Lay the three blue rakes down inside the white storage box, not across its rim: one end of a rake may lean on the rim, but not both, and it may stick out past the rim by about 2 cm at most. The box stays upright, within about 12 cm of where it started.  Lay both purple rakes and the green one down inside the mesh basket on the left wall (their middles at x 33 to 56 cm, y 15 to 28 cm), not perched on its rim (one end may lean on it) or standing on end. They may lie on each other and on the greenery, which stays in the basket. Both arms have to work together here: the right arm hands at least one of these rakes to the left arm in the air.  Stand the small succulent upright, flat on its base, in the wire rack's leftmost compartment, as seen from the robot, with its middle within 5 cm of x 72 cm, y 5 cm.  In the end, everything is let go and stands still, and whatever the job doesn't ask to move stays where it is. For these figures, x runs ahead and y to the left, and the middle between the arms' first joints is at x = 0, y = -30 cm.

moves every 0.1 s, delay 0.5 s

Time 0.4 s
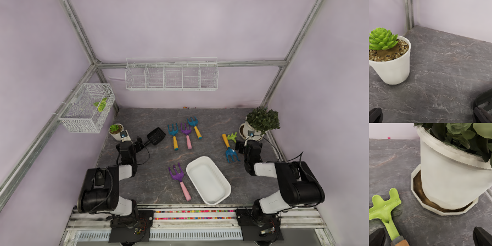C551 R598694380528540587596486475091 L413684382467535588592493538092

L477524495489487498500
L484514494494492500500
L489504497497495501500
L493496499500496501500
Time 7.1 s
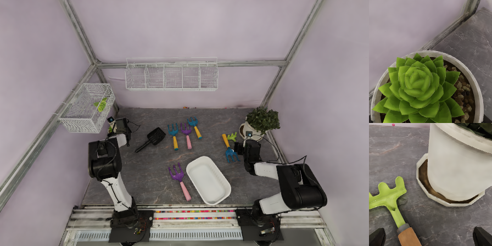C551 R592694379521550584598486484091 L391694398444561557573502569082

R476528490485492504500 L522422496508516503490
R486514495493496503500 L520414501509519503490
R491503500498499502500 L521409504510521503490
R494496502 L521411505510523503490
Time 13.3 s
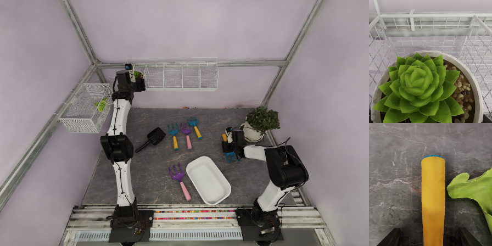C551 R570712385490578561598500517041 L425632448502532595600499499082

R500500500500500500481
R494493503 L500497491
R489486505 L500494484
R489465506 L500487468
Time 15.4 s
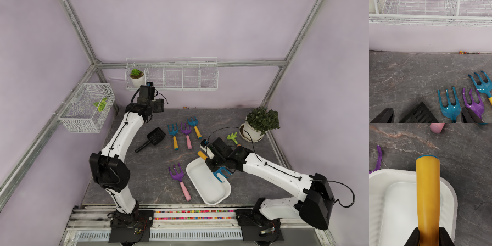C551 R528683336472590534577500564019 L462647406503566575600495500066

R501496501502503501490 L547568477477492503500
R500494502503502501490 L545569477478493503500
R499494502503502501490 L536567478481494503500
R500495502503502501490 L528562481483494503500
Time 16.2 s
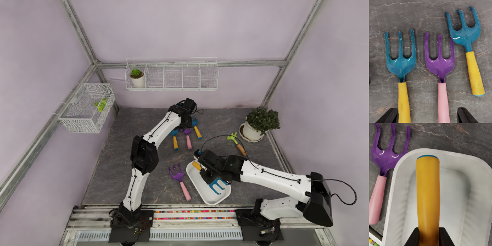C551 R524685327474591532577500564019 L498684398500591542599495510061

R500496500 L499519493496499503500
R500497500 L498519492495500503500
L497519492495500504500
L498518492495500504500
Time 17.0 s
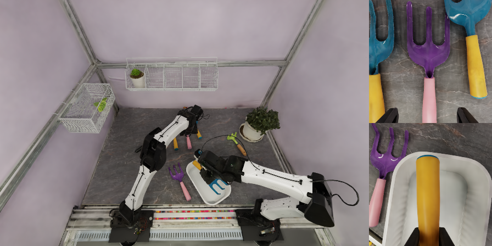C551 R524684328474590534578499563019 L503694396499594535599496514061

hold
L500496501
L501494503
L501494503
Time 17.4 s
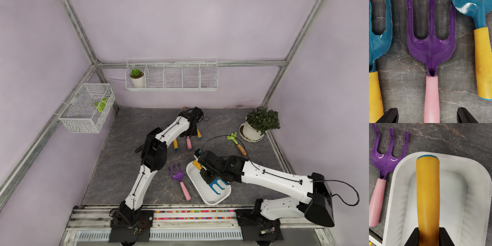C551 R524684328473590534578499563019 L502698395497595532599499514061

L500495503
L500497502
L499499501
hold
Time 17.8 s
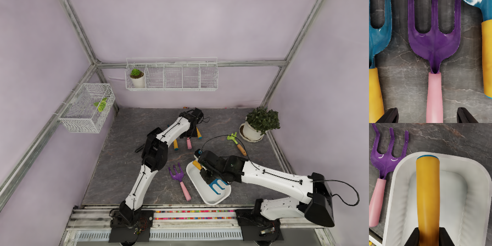C551 R524684328473590534578499563019 L502699394495595530599500514061

hold
hold
R498509501 L500510503
R498519503500499501490 L501520506
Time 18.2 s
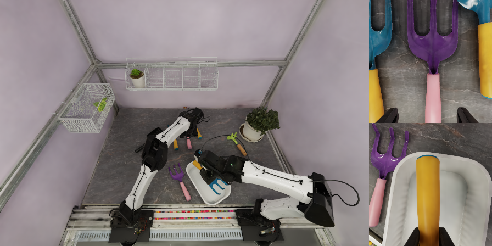C551 R524684328473590534578499563019 L502698394496595531599500514061

R497532504501499501490 L501531507
R497544504501499501490 L499541508
R496547505503499502490 L498541507
R494547506504500504490 L499536506
R494539506505500505490 L499522505
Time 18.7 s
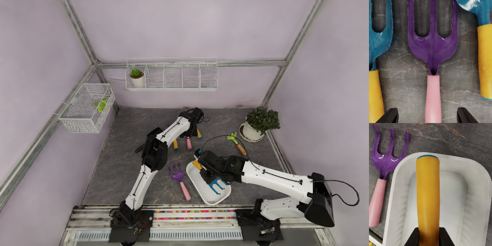C551 R523684328472589535578499563019 L503698395496595532599499514061

R494532506507500506490 L498513504
R494524506507500506490 L498508503
R495521506506500505490 L497508502
R496515505505500503490 L496508501
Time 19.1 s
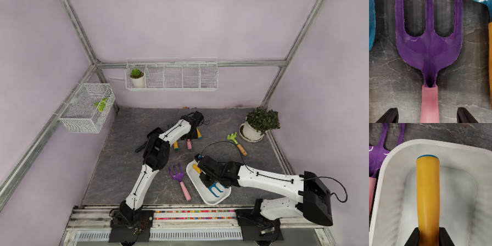C551 R524698327472590535577499564019 L503709396495595531599500514061

R497510504503500502490 L496508501
R498506503 L496508500
R500506501 L496507499
R502508500 L497505499
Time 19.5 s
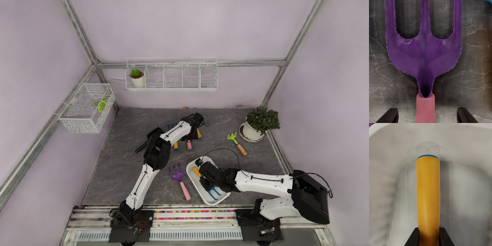C551 R524707328468587539577500563019 L504710397497594533599499514061

R503508500 L500502499
R504508499
R503506499
R502503500
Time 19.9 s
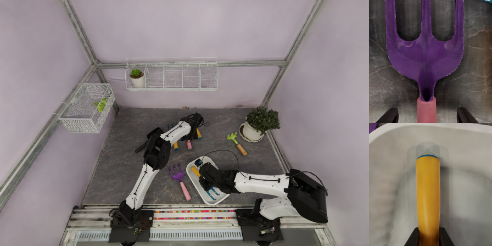C551 R522707329465584541578501563019 L503711397496595532599499514061

hold
hold
hold
hold
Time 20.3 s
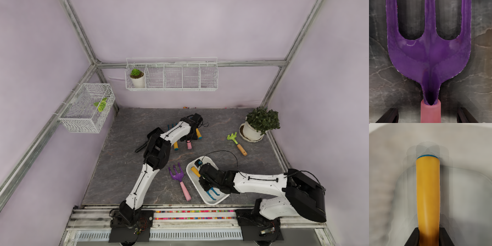C551 R523709329467585541578500563019 L503712397496595532599500514061

R500500500500500500518 L501500500500501499460
R500500500500500500518 L501499500500500499460
R500500500500500500516 L501500500500500499460
L500499499500500499479
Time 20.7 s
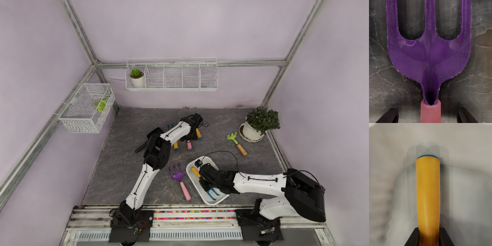C551 R523709329467585541577500563019 L503712397496595532599500514061

L500499499500500499481
L500500499500500500481
L500499499500500500481
L500498489
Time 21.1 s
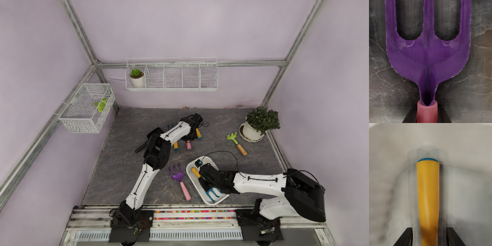C551 R523709329466585541577500563036 L503712397496595532599500514020

L501496478
R503490497 L500481471
R505479495 L500465468
R506458494500502500500 L496439476501500501490
R503439494500503501500 L490414486504499501490
R500437512500506501505 L473399494509499503490
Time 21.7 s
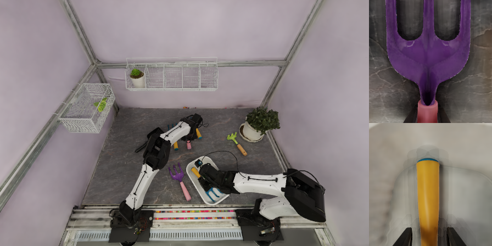C551 R523709329466585541577500563036 L502712396497594533599498514020

R504447526498508499505 L460395497512499505490
R507469548496510496509 L442403493512499509490
R508483564495510495506 L432411493512498511490
R503494573495508496509 L428419492513499513490
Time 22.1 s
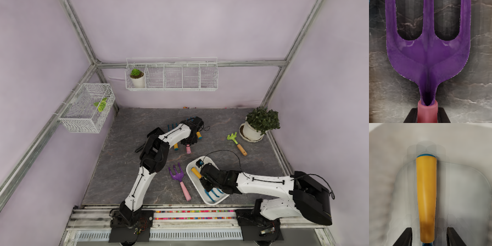C551 R523700328466584542577499564036 L502705386494596528599503511020

R498497574495507498506 L428424489512500514490
R493499576497506500509 L429426488512501516490
R491500577497507501506 L430425489513501516490
R492502578498507501500 L429425488514501517490
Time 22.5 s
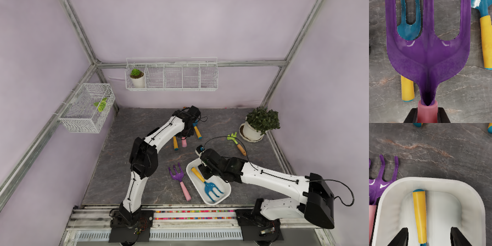C551 R524685343471584546585499553047 L491677385492592538599503513020

R494503579497508501500 L429423488515501517490
R495505578497507501500 L430421488516501517490
R496508577497507501500 L431420488516501517490
R497515564497506500500 L432418488516501516490
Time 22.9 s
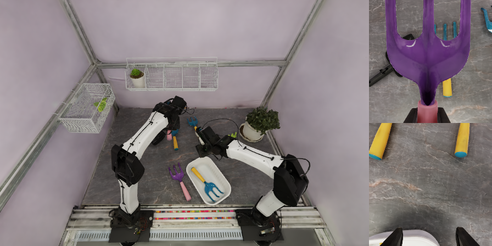C551 R524687370480587546590498543058 L471657383483586548598512514020

R498521552496504500500 L432417487516501516490
R499523531495502499500 L433417486516501516490
R499521518496500500500 L434418484516502516490
R500513505496500500500 L435421486515503516490
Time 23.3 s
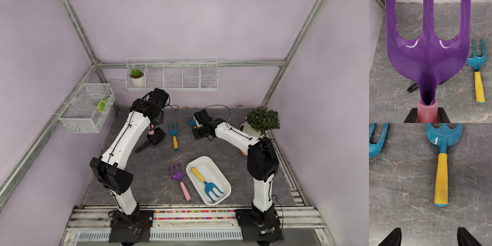C551 R522689398485586548594498533058 L450638381473577557596523515020

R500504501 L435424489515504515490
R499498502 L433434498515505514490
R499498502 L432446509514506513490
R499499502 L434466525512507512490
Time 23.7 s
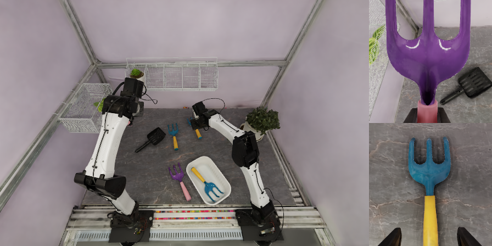C551 R521697413488587547596498529058 L428618379463565566592533520020

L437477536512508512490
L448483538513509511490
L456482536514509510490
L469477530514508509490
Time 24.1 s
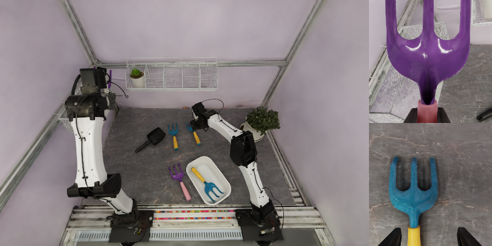C551 R521698413488588546596497529058 L403599374453552571587542527020

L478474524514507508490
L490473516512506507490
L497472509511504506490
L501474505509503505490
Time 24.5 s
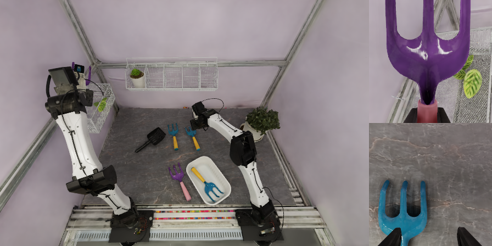C551 R521698413487588546596499529058 L381603383451548573584546527020

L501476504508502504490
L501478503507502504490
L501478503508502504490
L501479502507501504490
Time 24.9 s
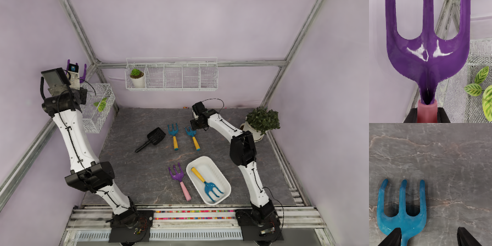C551 R521698413487588545596499529058 L375602388452542577584548526020

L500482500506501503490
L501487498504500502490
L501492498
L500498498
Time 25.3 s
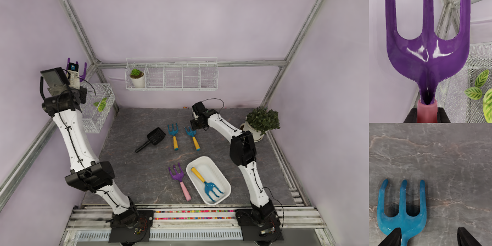C551 R521698413487588545596499529058 L375601389453540579584548525020

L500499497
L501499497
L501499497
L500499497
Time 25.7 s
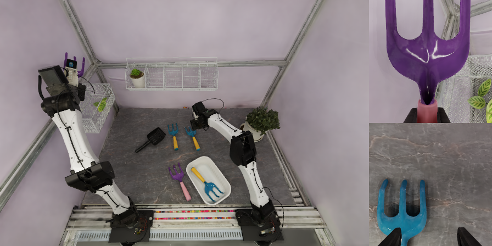C551 R521698413487588545596499529058 L375597389453535581583549527020

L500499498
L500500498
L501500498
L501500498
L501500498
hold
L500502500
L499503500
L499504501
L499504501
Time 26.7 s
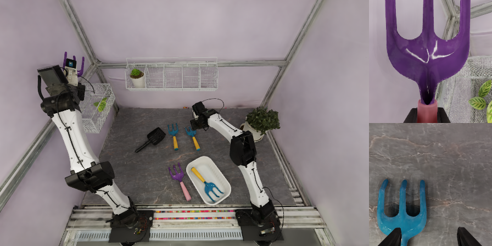C551 R521698413487588545596499529058 L375596389453534581583549527020

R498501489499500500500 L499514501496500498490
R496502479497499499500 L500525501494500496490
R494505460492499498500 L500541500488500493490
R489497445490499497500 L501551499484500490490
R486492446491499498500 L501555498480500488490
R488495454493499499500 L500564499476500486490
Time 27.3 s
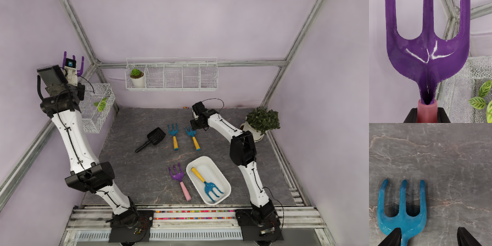C551 R521698413487588545596499529058 L375596389453535581583549527020

R495508473495501499500 L499572502474500484490
R502521486495501499500 L499575501474500483490
R502521496497501499500 L502566498478500485490
R501523499 L503552497483500488490
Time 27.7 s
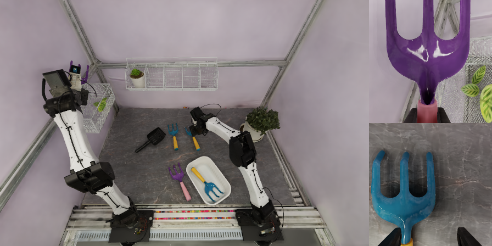C551 R518705401490593535595499531058 L376607388455548576586547521020

R502522497 L504539498488500491490
R503517496 L503534500490500493490
R504511495 L502531502492500494490
R504508495 L501526502493501495490
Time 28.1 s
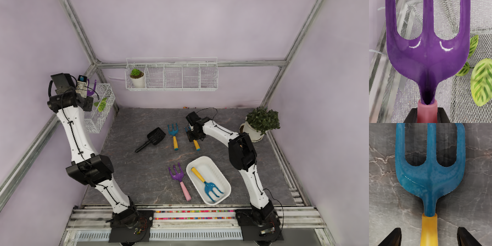C551 R516707395490594532595499531058 L375627389463570561591539512020

R504507494 L501521503495501495490
R504508494 L501517503496501496490
R504507494 L501516503496501496490
R503504496 L501516503496501496490
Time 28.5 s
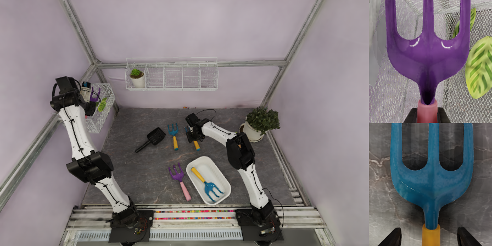C551 R515711396490594532595499531058 L375633387466576556593535509020

R502502497 L500515503496500497490
L500510502497500498490
L501504500
L501504500
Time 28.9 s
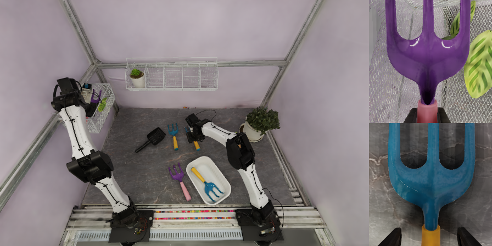C551 R516712395491595531595499531058 L376634387466577555593535509020

L501504500
L501504500
L501504500
L501503500
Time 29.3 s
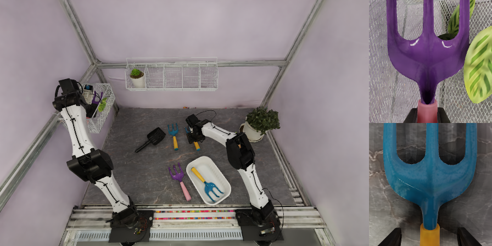C551 R516713395491595530595499531058 L376637388468578553594533508020

L501503500
L500503500
L500503500
L500503500
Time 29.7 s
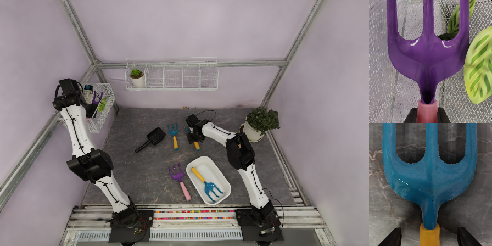C551 R516713395491595530595499531058 L376637388468579553594533507020

L501502500
L501502500
L500502499
L500502499
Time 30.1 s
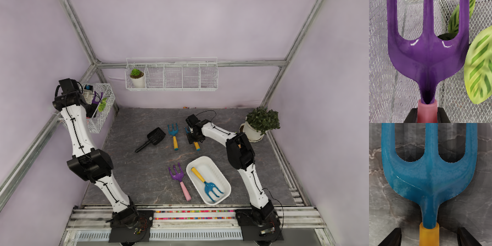C551 R516713394492595530595499531058 L375637388468579553594533508020

L500502499
hold
L500502499
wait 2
R500500501500500501460 L500502499500500499518
R500500501500500501460 L500502499500500499518
R500499501501500501460 L501500500500500500516
R500499501501500500479 L499491502503501502500
R500499501501500500480 L499489502503501503500
R500499501501500500480 L499489502503501503500
R500499501501500500480 L499489502503501503500
R500488500 L500478502506501504500
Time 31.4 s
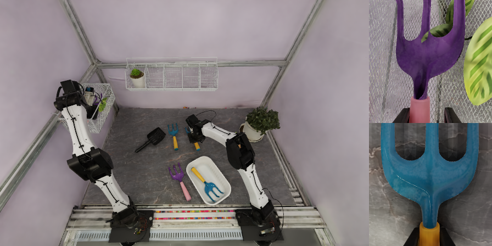C551 R516713394492595529595499531020 L376641387470582550595530508036

R500478499 L501467502509501506500
R502456490501499501490 L502450501515501510500
R503435482503499502490 L504439500520501513500
R505422464506497503490 L505427497525500515500
R508420450508497504490 L505419497528500517500
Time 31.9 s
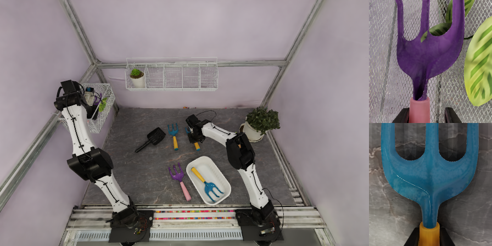C551 R516713394491595530595499531020 L376640387470581550595530508037

R509437433508495503490 L515421495525498515500
R509453429508495503490 L524427494521496511500
R511468428508496502490 L546445486514489503500
R511472431510497503490 L561455476510483496500
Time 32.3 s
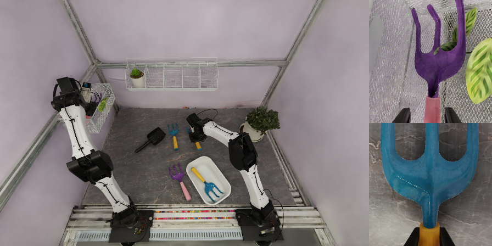C551 R519703390491595530595499531020 L376628388465571561593536512037

R510474433512498504490 L569480464506476489500
R510475433512498505490 L566501456504470485500
R510478436512499506490 L551536456501465482500
R511483439511501505490 L539555459501461481500
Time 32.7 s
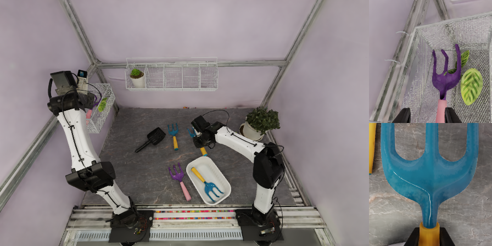C551 R523687365486593533593500538020 L385608388458552574588543520037

R511491448509503504490 L527567463503459481500
R512498455507504502490 L522565469507457481500
R511505473505506501490 L519565472510457482500
R510509486504506500490 L520563474511458482500
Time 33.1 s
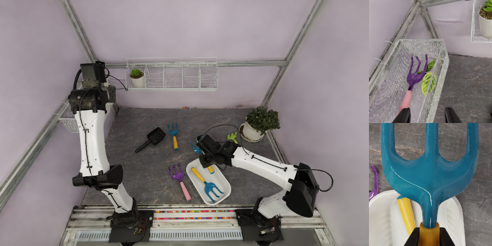C551 R527682339481590539589500545020 L414604382456554571590529533037

R506504499504506500490 L523565475511460483500
R502498503504505501490 L525566477511462483500
R498492505504503502490 L526570479509464485500
R497491505504502502490 L528574481507467485500
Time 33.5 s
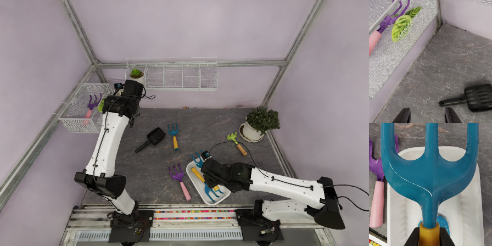C551 R529682320476587543587500548020 L427630374448568551578514560037

R497491504504501502490 L528569484507472487500
R497491504504501502490 L526561486506476488500
R497492504504501502490 L519544490506482491500
R497493503503501502490 L513532492504486494500
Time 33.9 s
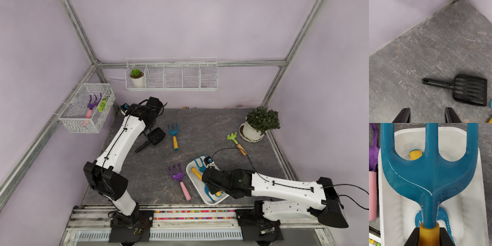C551 R531685319479587544590499544020 L437652367446575537555498584037

R497493502 L505518494503491498500
R497495501 L500510494501495500500
R497495501 L497506493499497502500
R498497501 L495504493498498503500
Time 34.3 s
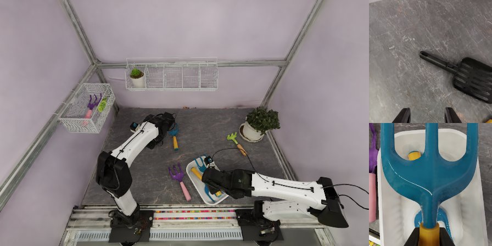C551 R531685319480587546590498544020 L447673363449581529534488593037

L494503492497499504500
L494503492496500504500
L494502492496500504500
L495501493497500504500
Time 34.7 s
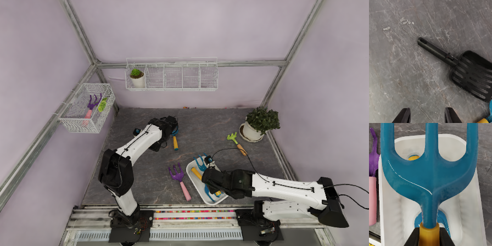C551 R531683320479585548590498543020 L449676364452582529526482595037

L496500495498500503500
L497500497499500503500
L497499500
L498499501
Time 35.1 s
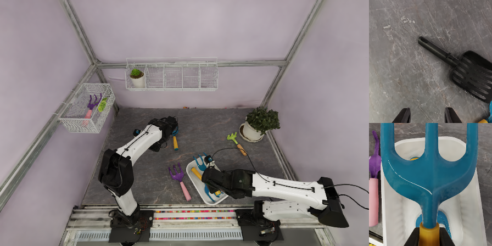C551 R531683320479585548590498543020 L449677363451582528526482595037

L498499501
hold
hold
hold
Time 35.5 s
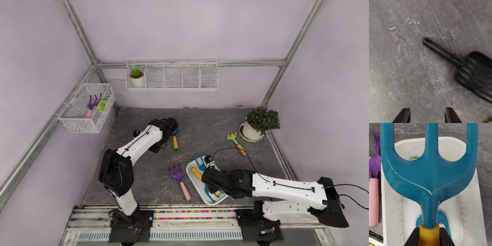C551 R531683320479585548590498543020 L448677361449582527526485595037

hold
R501512498
R501523496498500499490
R503538494497500498490
